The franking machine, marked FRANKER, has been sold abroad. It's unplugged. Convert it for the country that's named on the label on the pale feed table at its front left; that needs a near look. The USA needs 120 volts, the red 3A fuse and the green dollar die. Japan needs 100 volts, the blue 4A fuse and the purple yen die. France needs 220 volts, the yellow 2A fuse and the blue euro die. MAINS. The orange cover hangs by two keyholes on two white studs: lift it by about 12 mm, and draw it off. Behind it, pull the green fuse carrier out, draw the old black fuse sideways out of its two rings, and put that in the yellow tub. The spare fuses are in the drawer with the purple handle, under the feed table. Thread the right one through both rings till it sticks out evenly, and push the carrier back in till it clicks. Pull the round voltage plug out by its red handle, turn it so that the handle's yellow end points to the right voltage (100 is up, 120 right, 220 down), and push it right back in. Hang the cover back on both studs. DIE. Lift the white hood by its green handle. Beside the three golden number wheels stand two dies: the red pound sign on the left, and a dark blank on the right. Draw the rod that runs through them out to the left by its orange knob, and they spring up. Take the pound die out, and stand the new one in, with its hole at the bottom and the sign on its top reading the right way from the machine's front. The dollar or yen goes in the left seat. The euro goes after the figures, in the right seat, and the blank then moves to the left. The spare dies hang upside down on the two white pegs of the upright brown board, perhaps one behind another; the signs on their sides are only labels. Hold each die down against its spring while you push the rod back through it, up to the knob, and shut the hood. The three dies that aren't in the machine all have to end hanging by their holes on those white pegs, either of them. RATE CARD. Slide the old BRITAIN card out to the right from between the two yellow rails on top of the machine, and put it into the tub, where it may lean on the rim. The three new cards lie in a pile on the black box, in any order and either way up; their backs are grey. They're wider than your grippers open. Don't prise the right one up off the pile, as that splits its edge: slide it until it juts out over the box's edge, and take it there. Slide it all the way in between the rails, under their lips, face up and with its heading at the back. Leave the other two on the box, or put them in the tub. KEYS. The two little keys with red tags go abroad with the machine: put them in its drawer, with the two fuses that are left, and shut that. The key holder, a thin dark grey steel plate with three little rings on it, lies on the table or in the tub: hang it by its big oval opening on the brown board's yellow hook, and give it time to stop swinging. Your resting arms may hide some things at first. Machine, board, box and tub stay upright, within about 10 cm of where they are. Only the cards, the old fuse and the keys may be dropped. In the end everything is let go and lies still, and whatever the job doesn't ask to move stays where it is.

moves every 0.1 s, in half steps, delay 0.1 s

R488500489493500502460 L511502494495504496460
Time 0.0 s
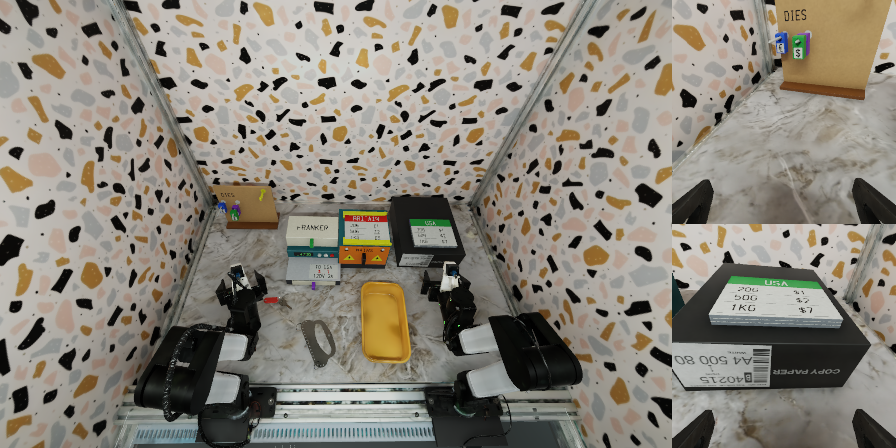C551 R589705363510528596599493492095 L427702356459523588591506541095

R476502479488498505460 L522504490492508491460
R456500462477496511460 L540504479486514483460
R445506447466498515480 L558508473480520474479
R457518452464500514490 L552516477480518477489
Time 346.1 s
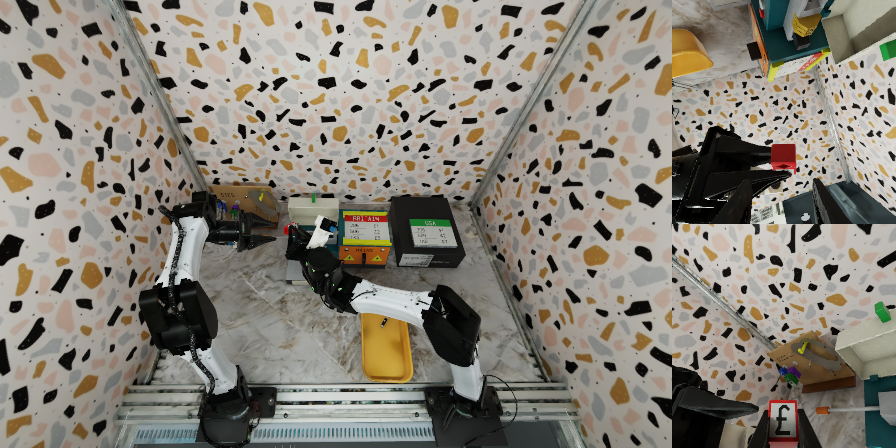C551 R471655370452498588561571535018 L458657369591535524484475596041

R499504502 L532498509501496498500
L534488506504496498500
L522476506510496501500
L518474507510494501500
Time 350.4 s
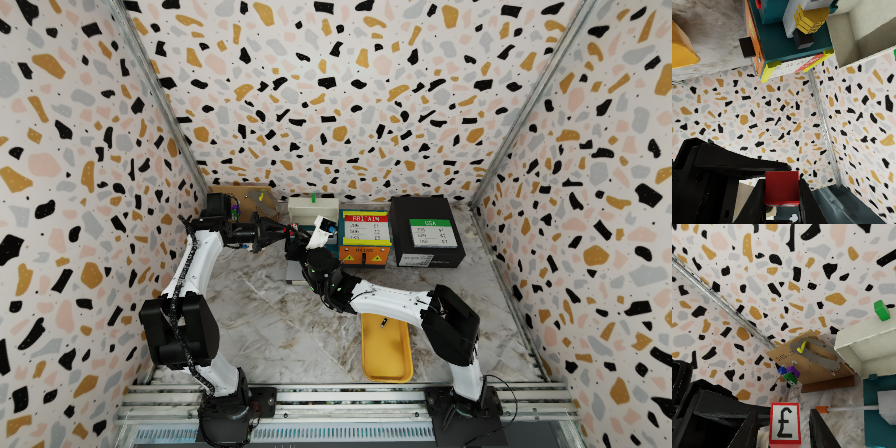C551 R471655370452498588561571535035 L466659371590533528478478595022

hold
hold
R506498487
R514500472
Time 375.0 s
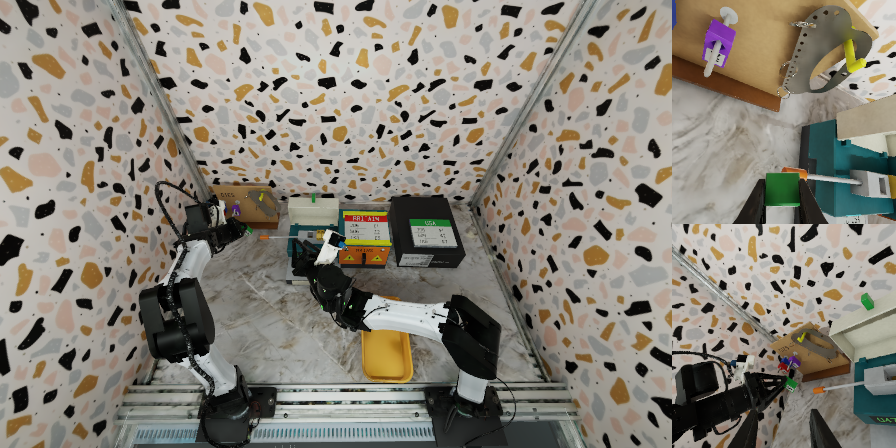C551 R476655359451498587560572536036 L426685393530562573579441517022

L556460472472496447500
L559460472472496447500
L562460469469496447500
L562462469469496447500
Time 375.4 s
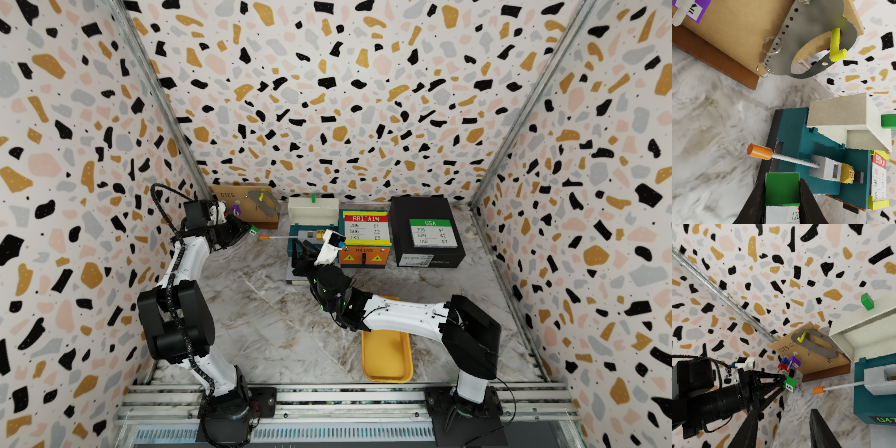C551 R476655359451498587560572536036 L432681390542562567563427528022

L562460469467496447500
L560460468465496448500
L560460468464496450500
L560462468463496449500
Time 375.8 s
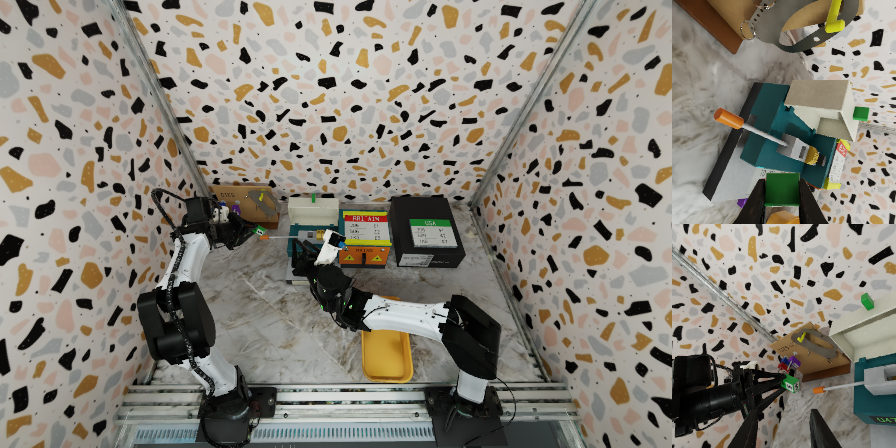C551 R476655359451498587560572536036 L438677387553560560544420541022

L560462465461496450500
L560462465461496450500
L558462463458498450500
L558460463457498452500
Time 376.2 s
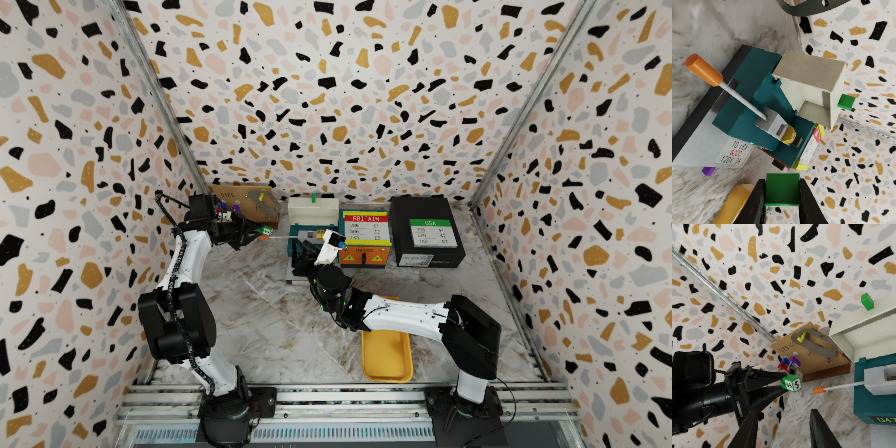C551 R476655359451498587560572536036 L445673383564557552525421555022

L558460463456498453500
L558464463453498454500
L558468463451498452500
L558468463450498454500
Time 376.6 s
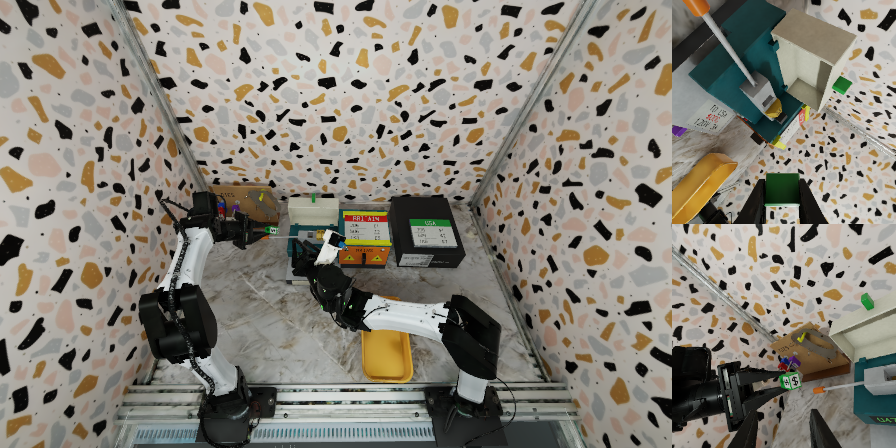C551 R476655359451498587560572536036 L451668380573552545509428569022

L556468464449498455500
L556466464447498454500
L542472470459500464500
L539474473460500467500
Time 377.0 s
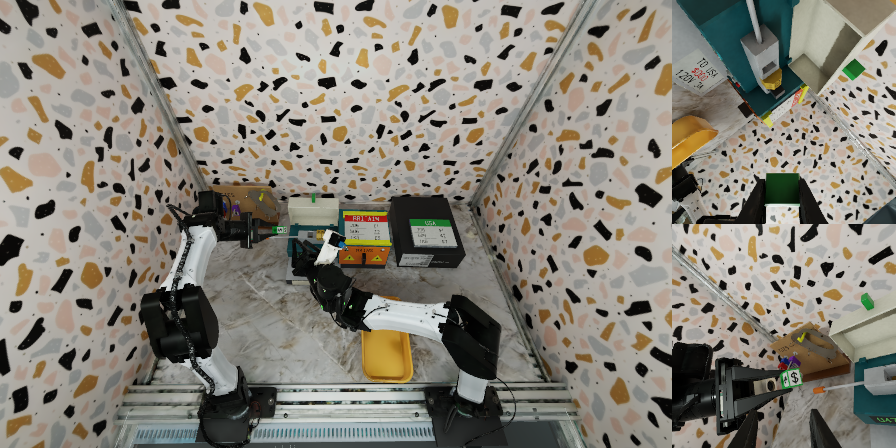C551 R476655359451498587560572536036 L457665377580547537496442582022

L536474473463500470500
L538474475463502470500
L533480478469502475500
R497500503 L530480478472502478500
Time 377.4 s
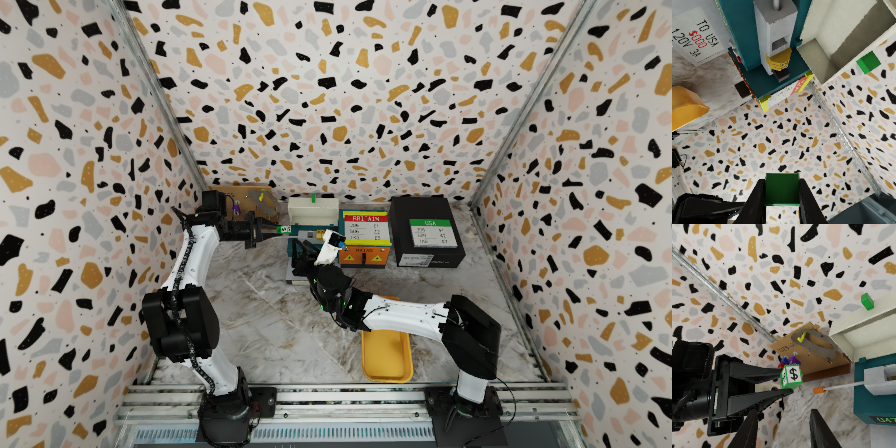C551 R476655359451498587560572536036 L461663375584543533489454588022

R496500507 L528480480474502478500
R494500510 L528480480473502476500
R491498513 L528480477473502476500
R491498516 L528480477473502476500
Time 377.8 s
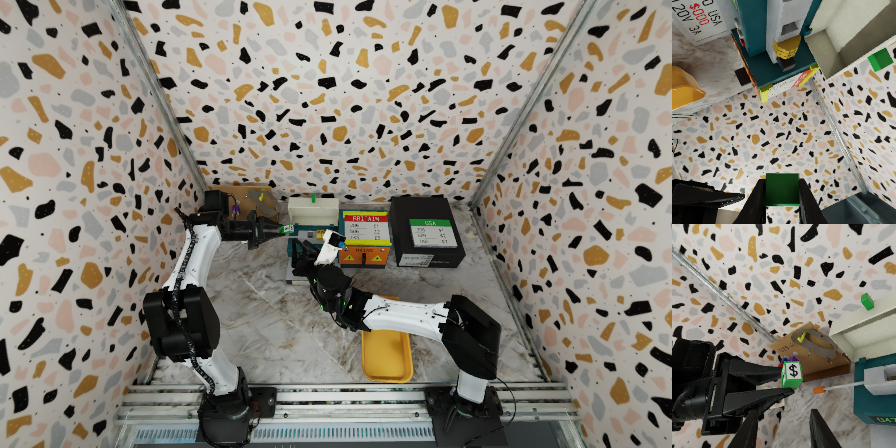C551 R476655359451497587560572536036 L463662374587540530486462592022

R491500516 L525482477477504480500
R495502514 L523486480482504484500
R495502512 L517490483485504487500
R494502510 L514492483486504488500
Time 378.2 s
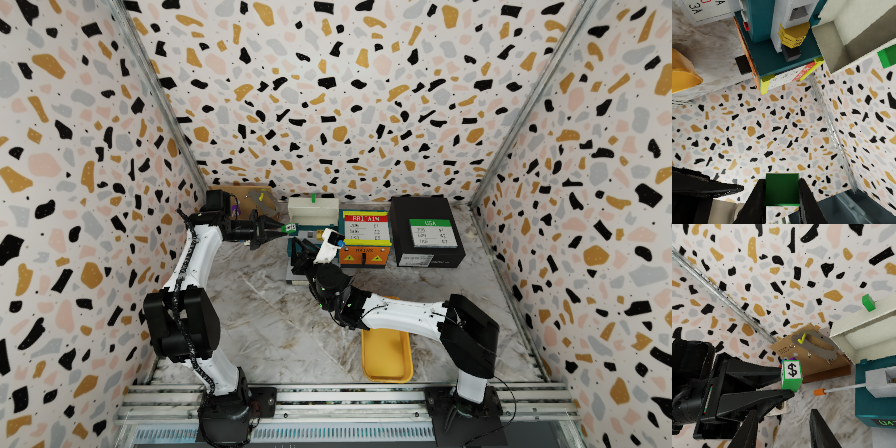C551 R476655360452497587560572535036 L464661373588537528483468593022

R494500510 L513492485488504489500
R494500510 L513494485488504489500
R496502507 L512496486489504491500
R497502503 L508496488491502495500
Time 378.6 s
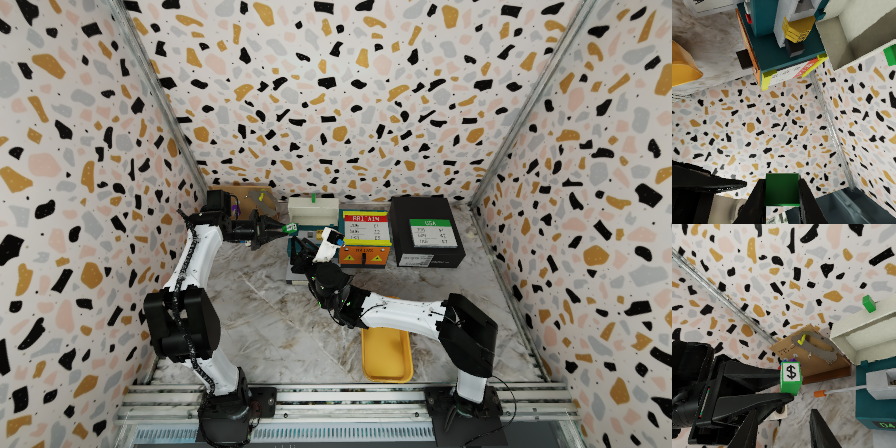C551 R476655361452497588560572535036 L465660373589536527483471594022

L504500493494502498500
L501500496
hold
hold
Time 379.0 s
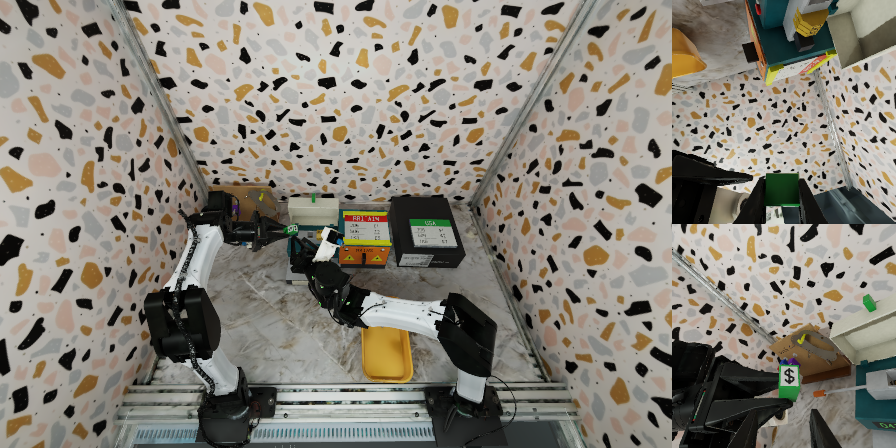C551 R475655361452498587560572535036 L466660371591535525484475595022

L499498504
L499498504
L499498504
L499500504
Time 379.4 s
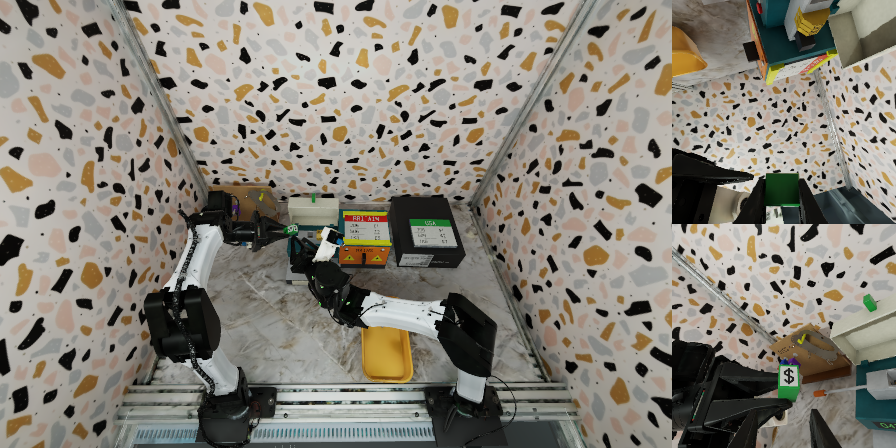C551 R475655361451498587560572535036 L466659371591535525484475595022

L500502503
L500504503
L500504503
L500504503
R496500507 L500504503
R495498514 L499504502
